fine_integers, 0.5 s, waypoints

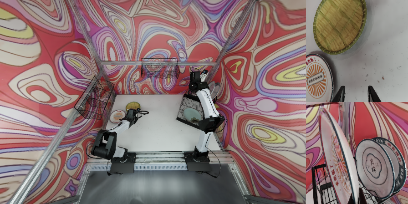R 493 -367 400, 58 -73 -35, -75 -65 10, 5. L 346 267 87, 63 15 -76, -37 -81 -46, 30. Camera -120 63 892, 64 -1 -77, 0 -100 0
49303,-36665,40009,20387,-8500,13413,504,34605,26726,8682,-25613,7435,-8533,2964

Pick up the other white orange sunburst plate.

49229,-39393,41177,19079,-9207,13704,0,32682,33523,6760,-21404,8056,-5717,2950
